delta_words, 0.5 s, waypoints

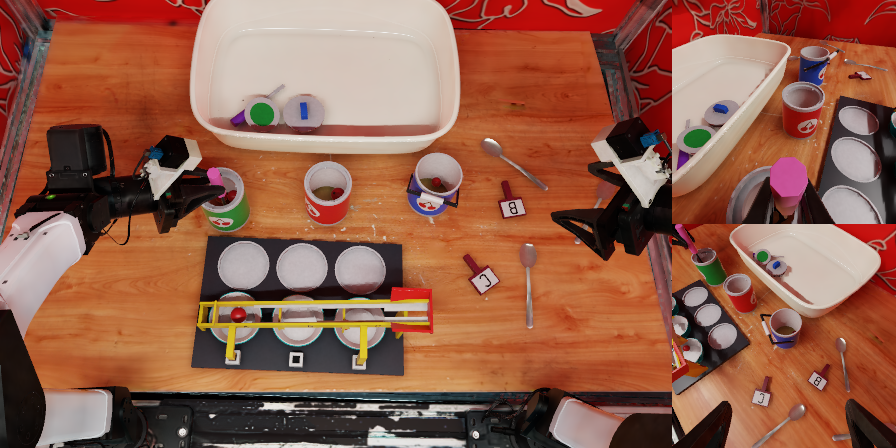R 323 597 287, -59 64 49, 65 2 76, 81. L -156 714 349, 86 38 35, 37 2 -93, 16. Camera 860, 3 93 37, 100 -3 0

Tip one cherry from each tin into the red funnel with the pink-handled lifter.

R tipaway 0 open 1 L left 8 down 1 away 18 tipaway 1 ccw 1 close 16
